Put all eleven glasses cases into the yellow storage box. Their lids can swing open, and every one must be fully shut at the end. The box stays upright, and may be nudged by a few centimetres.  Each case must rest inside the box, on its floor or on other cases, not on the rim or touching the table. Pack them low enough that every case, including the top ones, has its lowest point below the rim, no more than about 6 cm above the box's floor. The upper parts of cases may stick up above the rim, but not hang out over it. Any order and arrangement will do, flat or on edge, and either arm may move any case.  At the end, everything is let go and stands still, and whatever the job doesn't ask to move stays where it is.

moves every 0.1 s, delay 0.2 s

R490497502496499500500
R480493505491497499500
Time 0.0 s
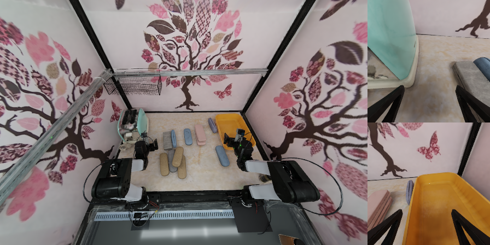C550 R584667362500520598600509498094 L430684358496545589600496507094

R456487512481494498500
R438482519473492497500
R425494520463492495500
R424514513454493491500
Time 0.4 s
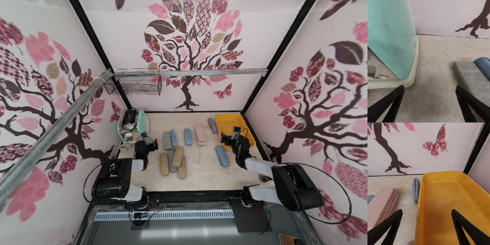C550 R575663365494529596600507504094 L430684358496545589600496507094

R429534506449495488500
R435540500448495485500
R456533493457498486500
R473524488467500488500
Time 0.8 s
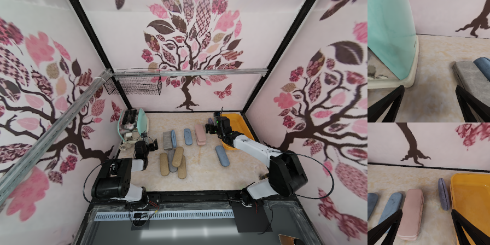C550 R541659377483564575598506518094 L430684358496545589600496507094

R494518481477502491500
R503513483485502494500
R506509487491502496500
R503504493495501498500
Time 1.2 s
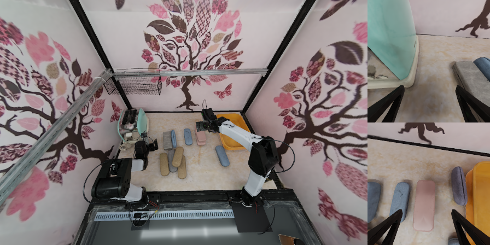C550 R533663377487580558598502518094 L430684358496545589600496507094

R501500497
hold
R499498500
hold
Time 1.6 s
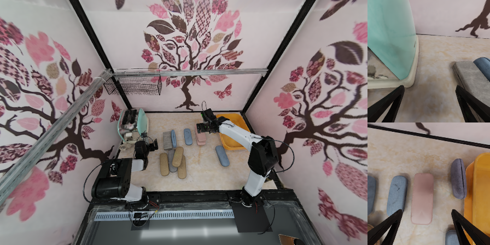C550 R535665374490584553598500518094 L430684358496545589600496507094

hold
hold
hold
hold
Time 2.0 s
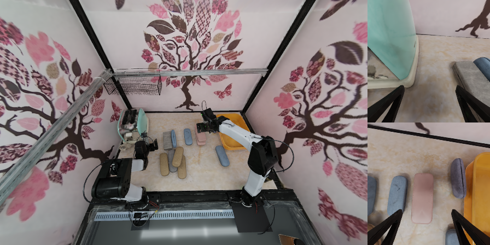C550 R535664374490584553599501517094 L430684358496545589600496507094

hold
R493519508495501499500
R487539514490502498500
R487559514489502498500
R492572505489502498500
R498557498493501499500
